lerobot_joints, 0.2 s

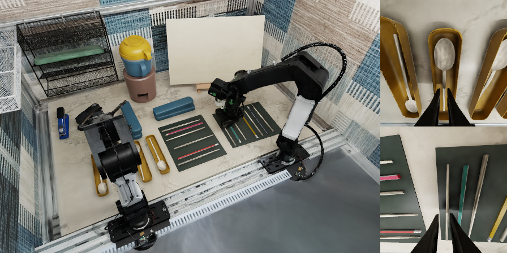R joints 33 88 51 -46 3 37, 234 -161 33, 11 3 -99, -8 -100 -4, 22. L joints 3 82 45 -50 1 5, 227 313 30, 4 -1 -100, -3 -100 1, 12. Camera -382 294 851, 61 -28 -74, -42 -91 0
{"right_j1.pos": 33.5, "right_j2.pos": 88.2, "right_j3.pos": 51.2, "right_j4.pos": -45.8, "right_j5.pos": 2.7, "right_j6.pos": 37.3, "right_grip.pos": 23, "left_j1.pos": 3.4, "left_j2.pos": 81.8, "left_j3.pos": 44.9, "left_j4.pos": -49.8, "left_j5.pos": 0.9, "left_j6.pos": 4.9, "left_grip.pos": 13}

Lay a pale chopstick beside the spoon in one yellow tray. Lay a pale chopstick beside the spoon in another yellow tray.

{"right_j1.pos": 33.1, "right_j2.pos": 90.9, "right_j3.pos": 51.6, "right_j4.pos": -46.1, "right_j5.pos": 2.4, "right_j6.pos": 36.5, "right_grip.pos": 23, "left_j1.pos": 0.5, "left_j2.pos": 72.4, "left_j3.pos": 44.8, "left_j4.pos": -53.4, "left_j5.pos": 0.9, "left_j6.pos": 5.3, "left_grip.pos": 13}
